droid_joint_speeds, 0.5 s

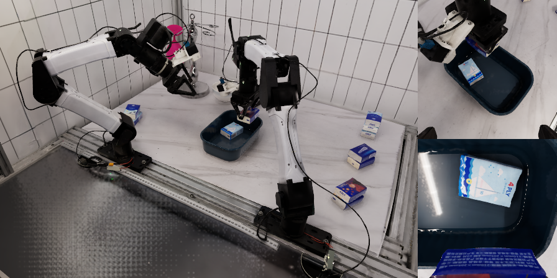R joints 43 131 127 -87 0 -43, 320 -3 119, 0 -2 -100, 100 -5 0, 63. L joints -39 44 55 -52 8 7, 176 135 247, 49 -58 -65, -76 -65 0, 88. Camera -589 -391 718, 69 41 -59, 52 -86 1

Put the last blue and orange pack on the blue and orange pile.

[0.00, 0.00, 0.00, 0.00, 0.00, 0.00, 0.37, 0.00, 0.00, 0.00, 0.00, 0.00, 0.00, 0.00]
